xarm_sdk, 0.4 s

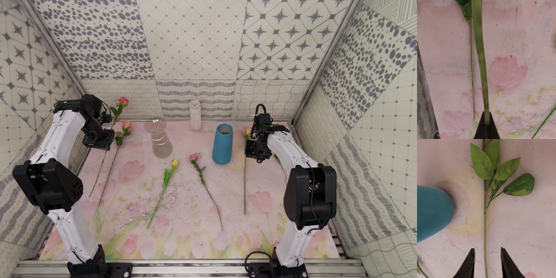R 427 -260 106, 29 8 -95, -17 -98 -14, 31. L 420 362 171, 11 4 -99, 3 -100 -4, 2. Camera -46 -60 800, 63 0 -77, 0 -100 1
right.set_servo_cartesian([427.0, -260.3, 106.2, -171.9, -15.5, -11.8])
right.set_gripper_position(276)
left.set_servo_cartesian([420.3, 361.8, 170.9, -177.7, -6.4, 1.6])
left.set_gripper_position(17)

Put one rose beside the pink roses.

right.set_servo_cartesian([421.0, -257.6, 95.6, -171.6, -12.3, -12.3])
right.set_gripper_position(273)
left.set_servo_cartesian([433.7, 394.1, 117.5, -179.6, -0.4, 10.1])
left.set_gripper_position(0)
